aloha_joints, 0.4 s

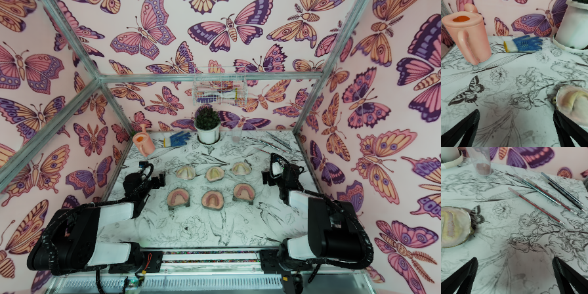R joints -7 87 29 24 -11 -14, 382 -317 70, 82 9 -56, 18 -98 10, 95. L joints 1 85 20 39 2 0, 373 299 79, 90 -4 -44, -2 -100 4, 95. Camera -49 -48 798, 64 0 -77, -1 -100 -1
[0.013, 1.480, 0.347, 0.682, 0.043, -0.005, 1.00, -0.116, 1.517, 0.501, 0.413, -0.193, -0.251, 1.00]

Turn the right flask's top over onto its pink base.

[-0.012, 1.367, 0.385, 0.530, 0.151, -0.130, 1.00, -0.101, 1.573, 0.761, 0.004, -0.394, -0.595, 1.00]
